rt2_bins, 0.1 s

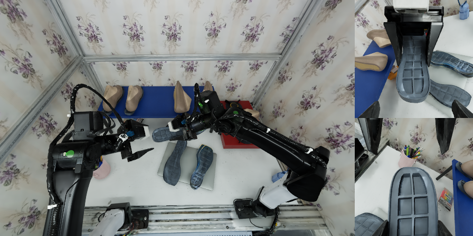R 242 79 326, 3 88 -47, 90 18 41, 52. L 202 164 360, 39 -81 -44, -89 -21 -40, 82. Camera -74 83 789, 64 -6 -76, -8 -100 1

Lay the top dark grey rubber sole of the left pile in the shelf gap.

0 128 128 128 128 128 128 225 131 121 124 128 127 128 38
